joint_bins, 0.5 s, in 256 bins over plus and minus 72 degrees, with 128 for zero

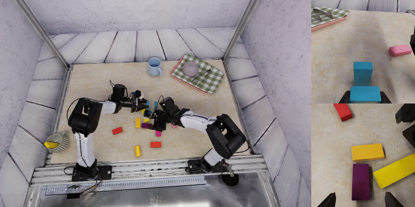R joints 38 92 45 -9 -31 -35, 243 -18 61, 10 70 -71, 99 -15 -1, 59. L joints -20 123 62 23 64 31, 365 4 63, -1 -96 -28, -100 0 4, 29. Camera -116 -20 955, 48 -3 -88, -6 -100 0

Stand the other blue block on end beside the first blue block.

128 128 128 128 128 128 170 128 128 128 128 128 129 52
